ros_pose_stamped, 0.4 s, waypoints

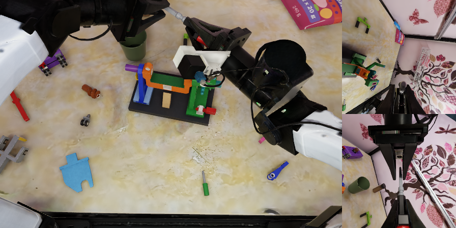R 360 -26 295, 72 69 6, 28 -38 88, 14. L 395 40 308, 43 -77 -47, 26 -39 88, 18. Camera -2 12 712, 41 1 -91, 1 -100 -1
right_pose: {position: {x: 0.3604, y: -0.0259, z: 0.2946}, orientation: {x: 0.414, y: 0.545, z: 0.719, w: 0.118}}
right_gripper: {position: 0.0144}
left_pose: {position: {x: 0.3951, y: 0.0403, z: 0.3082}, orientation: {x: 0.824, y: 0.231, z: 0.122, w: 0.502}}
left_gripper: {position: 0.0184}

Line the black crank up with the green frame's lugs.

right_pose: {position: {x: 0.3604, y: -0.0259, z: 0.2946}, orientation: {x: 0.412, y: 0.543, z: 0.722, w: 0.119}}
right_gripper: {position: 0.0000}
left_pose: {position: {x: 0.3809, y: 0.0581, z: 0.3262}, orientation: {x: 0.821, y: 0.231, z: 0.123, w: 0.507}}
left_gripper: {position: 0.0176}
